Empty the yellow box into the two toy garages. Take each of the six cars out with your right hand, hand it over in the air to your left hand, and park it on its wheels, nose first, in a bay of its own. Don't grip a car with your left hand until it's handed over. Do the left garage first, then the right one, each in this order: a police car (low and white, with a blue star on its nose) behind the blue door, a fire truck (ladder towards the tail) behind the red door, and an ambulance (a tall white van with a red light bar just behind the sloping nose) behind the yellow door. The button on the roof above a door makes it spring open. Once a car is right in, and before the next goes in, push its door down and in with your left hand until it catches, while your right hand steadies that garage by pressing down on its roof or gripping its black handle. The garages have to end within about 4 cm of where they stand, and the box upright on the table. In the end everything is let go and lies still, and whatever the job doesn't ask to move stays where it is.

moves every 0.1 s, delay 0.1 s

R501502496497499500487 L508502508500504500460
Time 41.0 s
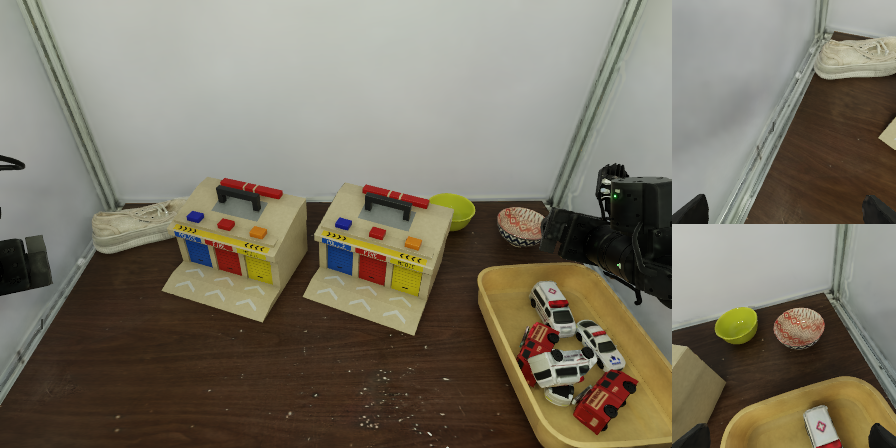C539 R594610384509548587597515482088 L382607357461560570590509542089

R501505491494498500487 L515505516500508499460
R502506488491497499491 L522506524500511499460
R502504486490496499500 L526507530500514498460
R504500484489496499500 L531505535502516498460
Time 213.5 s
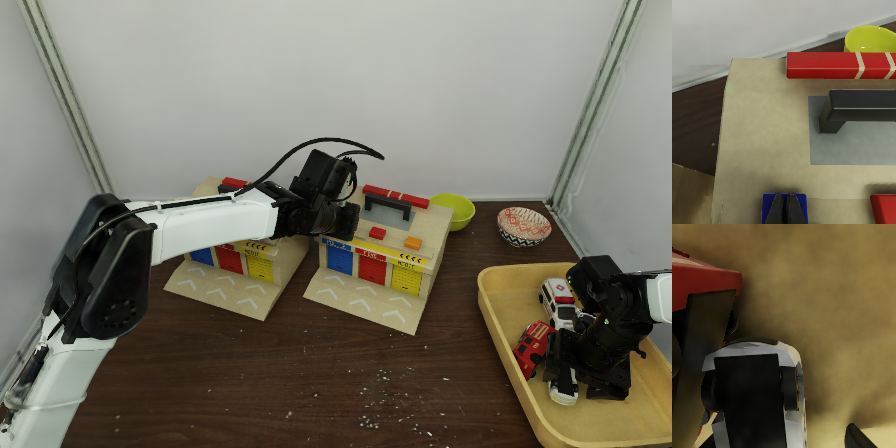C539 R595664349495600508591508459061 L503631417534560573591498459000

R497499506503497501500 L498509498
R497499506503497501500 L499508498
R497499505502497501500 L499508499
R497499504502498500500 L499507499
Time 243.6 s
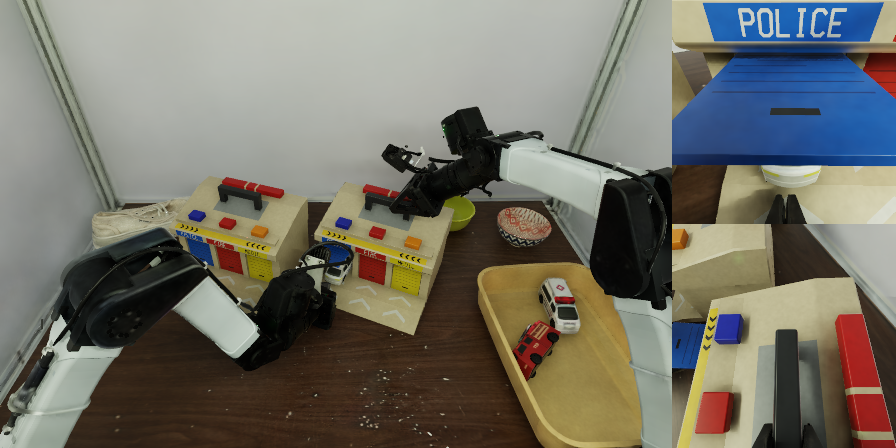C539 R527626420432567529542503591014 L496658401540531586591498458000

L510509526
L508519525497500504500
L506524526496500505500
L506524523496501505500
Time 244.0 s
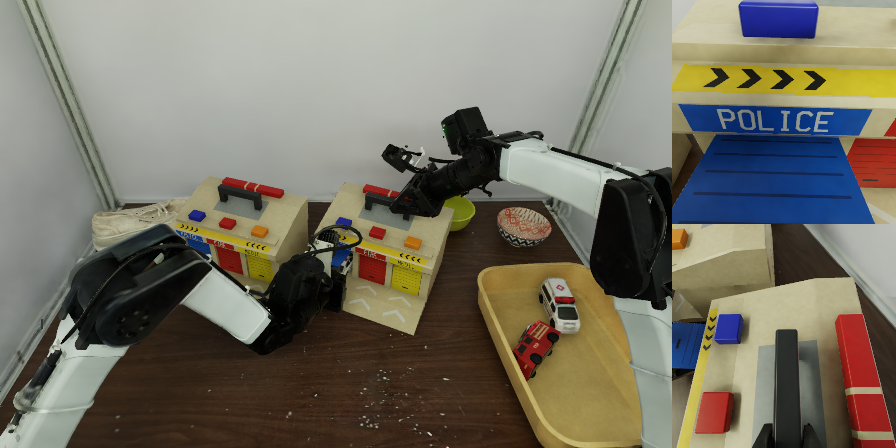C539 R527626420432568529542502591014 L500655407540528587591497459000

L505524520495501505500
L503520517496502504500
L502519514497502504500
L501517511497502503500
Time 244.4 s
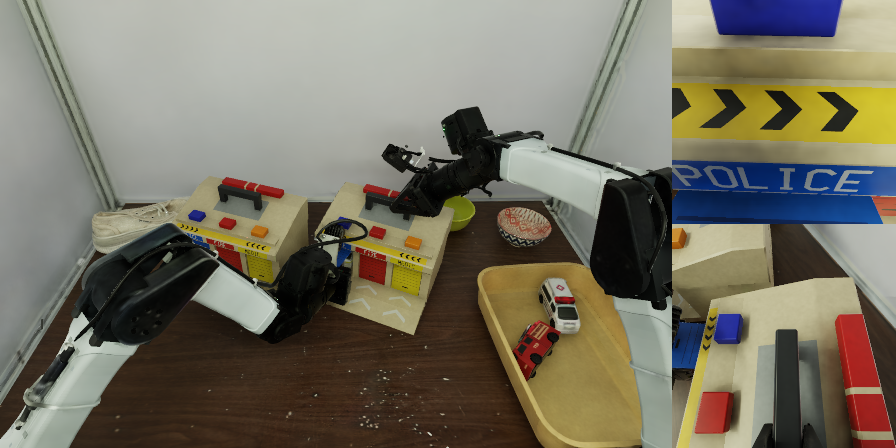C539 R527626420433568530542502591014 L502656412539530587591498460000

L500516509498501503500
L493515493498501503500
L487513479
L487514479498501502500
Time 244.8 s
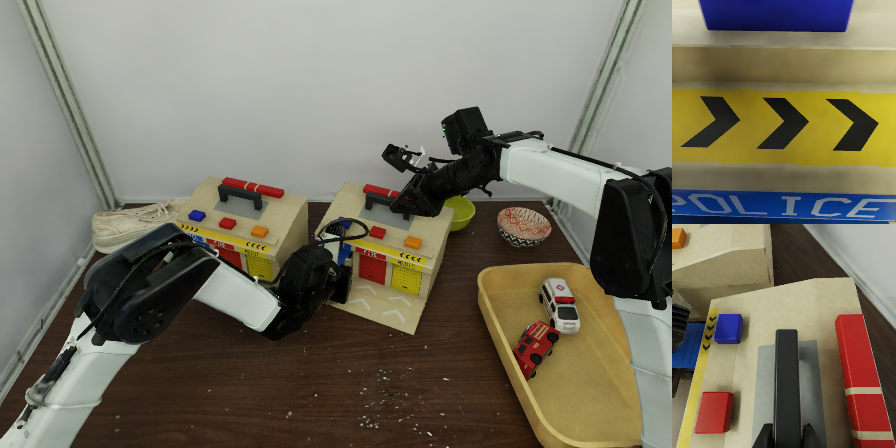C539 R527626420433568530542502591014 L500659411539532586591499459000

L485499474
L489486470
L491486472502501499500
L494476472504501497500
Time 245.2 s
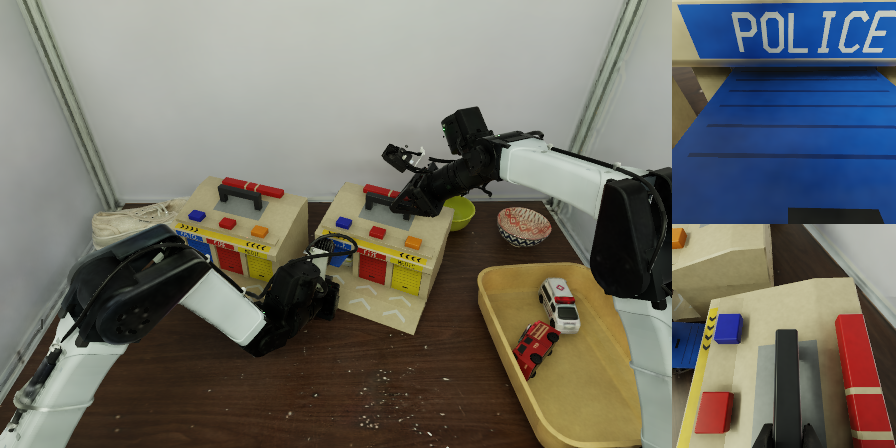C539 R527626420433568530542502591014 L495660404538536585591500459000

L495470474505500496500
L490468470504499497500
L493472478503499497500
L497465486503499497500
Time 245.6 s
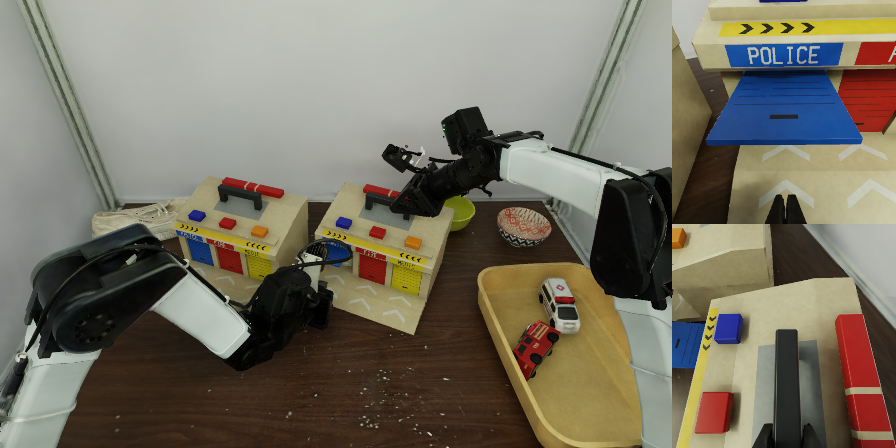C539 R527626420433568530542502591014 L493651393540532586591501457000

L497464492502499497500
L495468492
L498470497
L501476502498499502500
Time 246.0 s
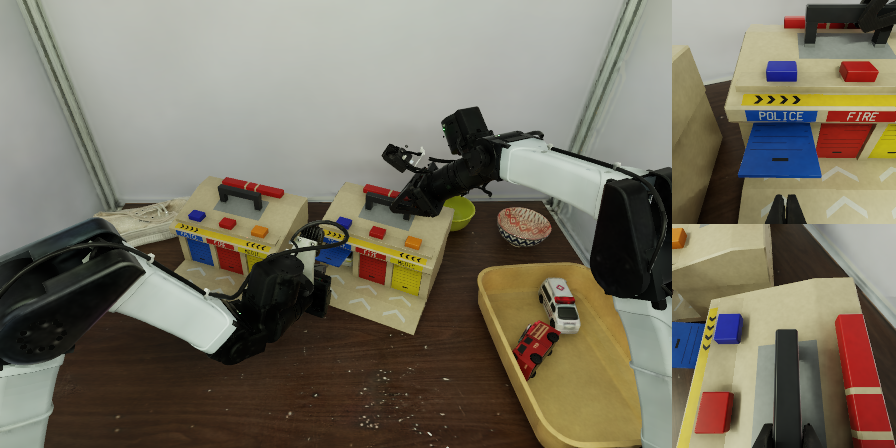C539 R527626420433568530542502591014 L493639392541526587591498458000

L508491517496499503500
L516498532497500503500
L518501537
L512528529497500503500
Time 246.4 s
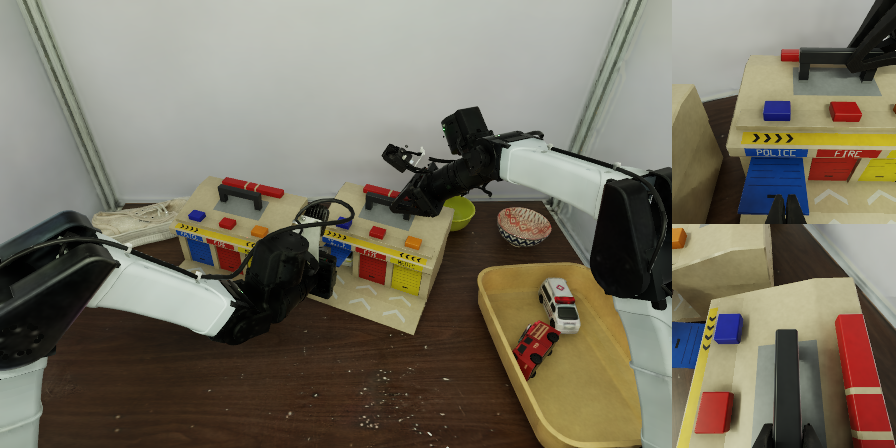C539 R527626420433568530542502591014 L496630396541524588591498459000

L504553519495501505500
L503561511495501505500
L505554510497502503500
L505544513
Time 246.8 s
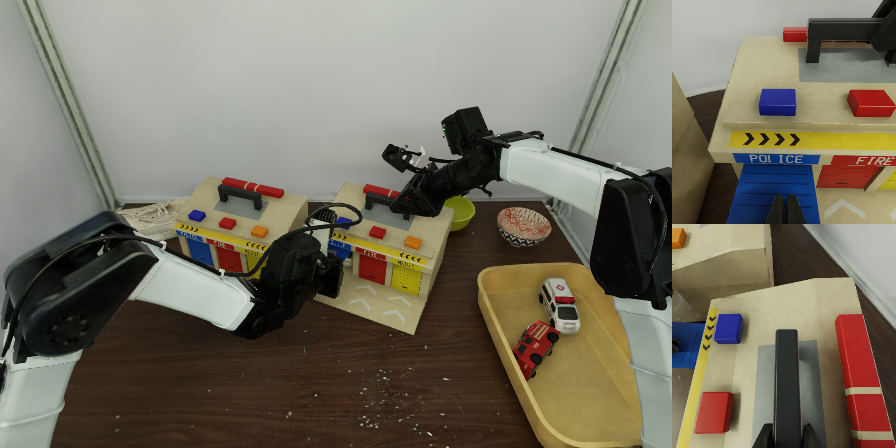C539 R527626420433568530542502591014 L498641401539529587591500460000

L506539517
L510539526
L514539533
L516538537
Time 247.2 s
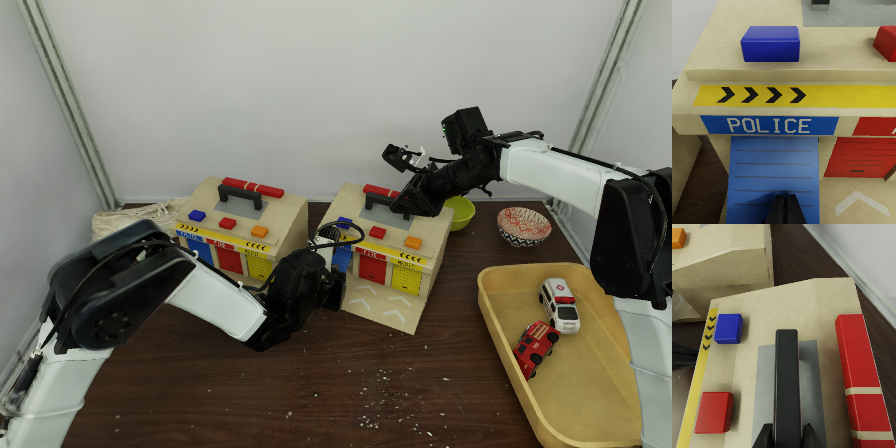C539 R527626420433568530542502591014 L500653405538530587592500460000

L512530530
L506522517
R497499498 L500518507
R494499496 L494513498
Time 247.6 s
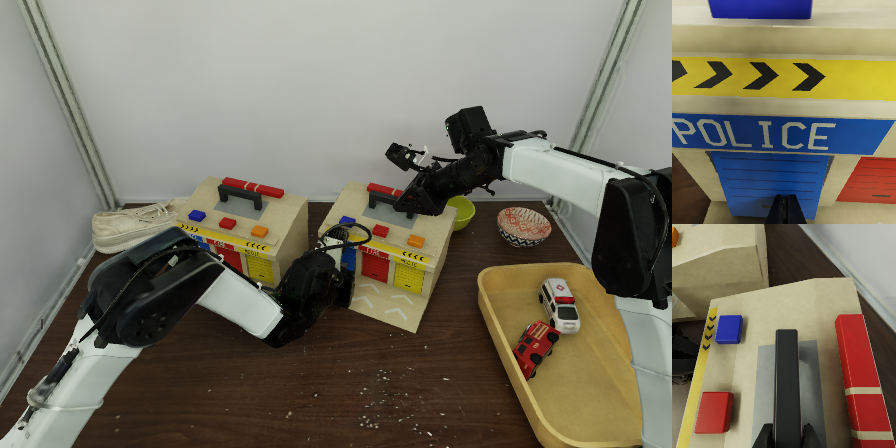C539 R529626422433568531544502590014 L503657411539528588591498460000

R494499496 L490509492
R494499496 L488502488
R494499496 L489494486
R495499497 L493481490
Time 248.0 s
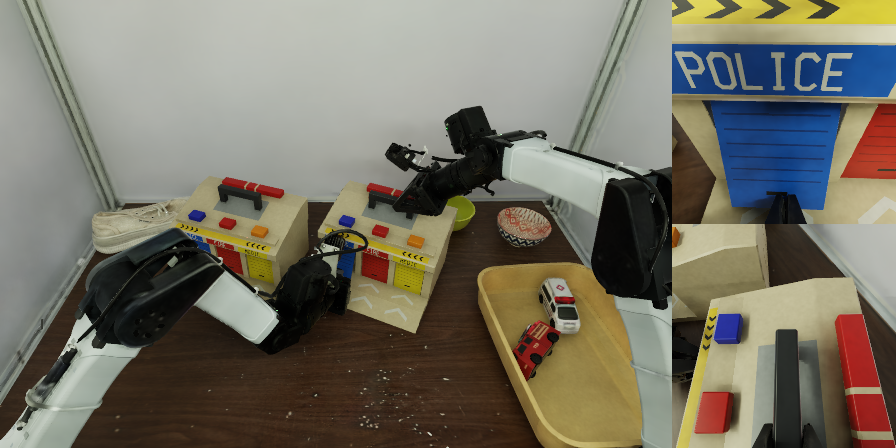C539 R528626421433568530543502590014 L500660407539531587591500459000

L495477494
R503499503 L496482494
R506500505 L496491493
R506499505 L496497492
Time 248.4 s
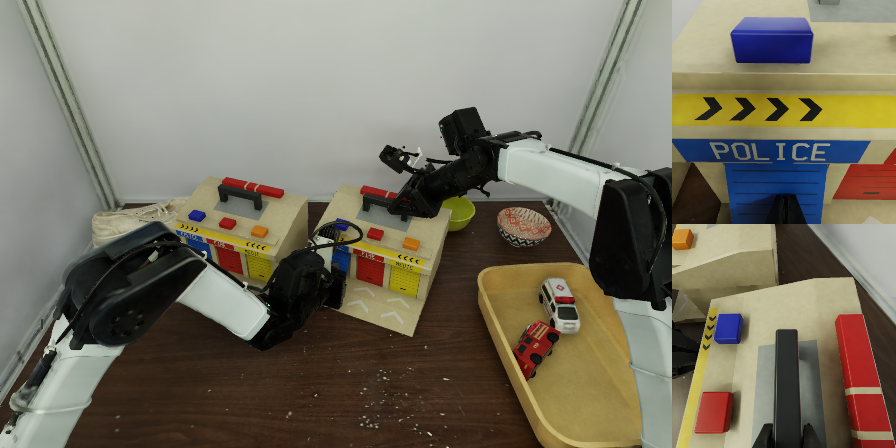C539 R526626419432568528541503591014 L499652406540528587591498459000

R504500504 L497499492
R502499503 L498497492
R502499503 L498497493
R502500503 L498499494
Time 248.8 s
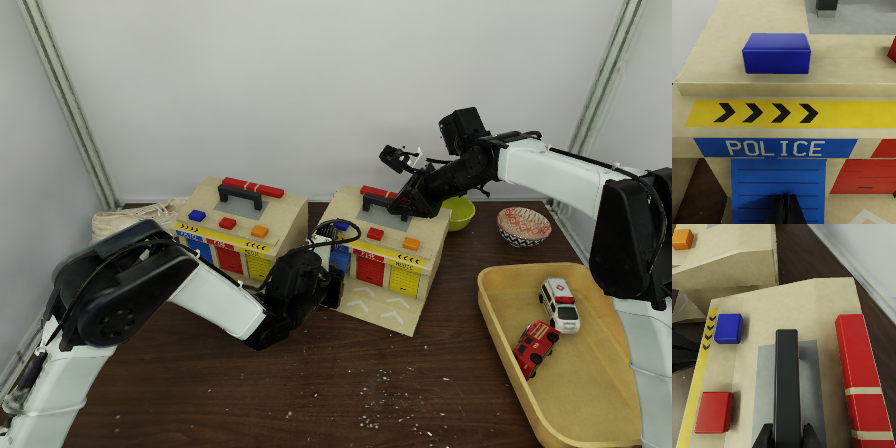C539 R526626419432568528541503591014 L498650405540528587591498459000

R502499503 L499502496
R502500503 L499505497
R502499503 L499506497
R502500502 L499506497
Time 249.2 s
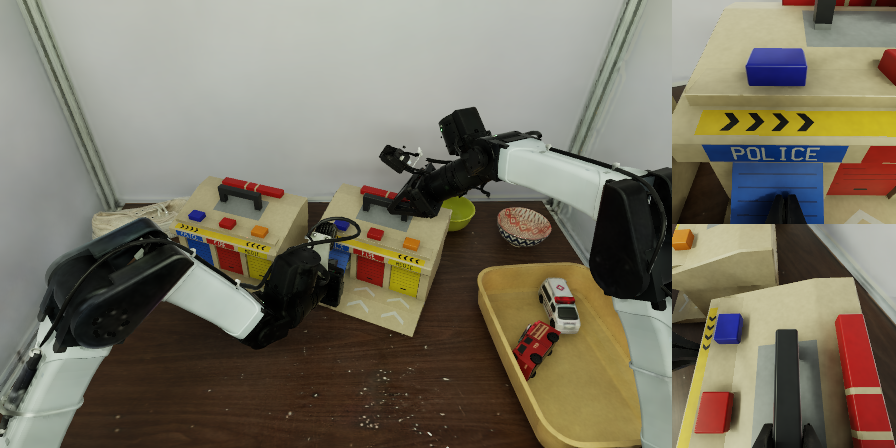C539 R526626419432568528541503591014 L498649404540528587591498459000

R502500502 L499506497
R501500502 L499506497
R501500502 L499504498
R501500502
